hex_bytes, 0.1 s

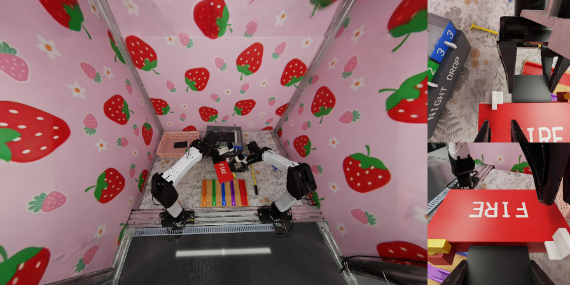R 128 717 375, -90 35 -25, -28 -3 96, 60. L 64 658 408, 60 78 16, 27 -1 -96, 22. Camera 893, 0 77 63, 100 0 0

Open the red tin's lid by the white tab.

8008008007FC803809CBE800800800800800800C34
